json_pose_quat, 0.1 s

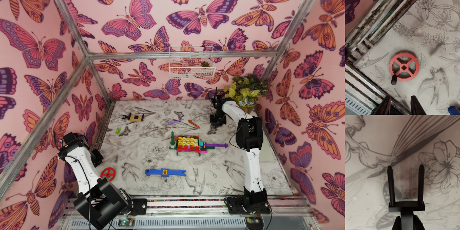R 464 -224 35, 3 -1 -100, -16 -99 1, 11. L 159 454 151, 12 12 -99, 71 -71 -1, 28. Camera -120 61 885, 63 1 -78, -1 -100 -2
{"right": {"position": [0.464, -0.224, 0.035], "rotation": [0.004, 0.997, -0.079, 0.014], "gripper": 0.011}, "left": {"position": [0.159, 0.454, 0.151], "rotation": [0.035, -0.920, -0.382, -0.077], "gripper": 0.028}}

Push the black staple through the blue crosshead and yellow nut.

{"right": {"position": [0.439, -0.207, 0.083], "rotation": [0.001, 0.997, -0.077, 0.022], "gripper": 0.000}, "left": {"gripper": 0.027}}
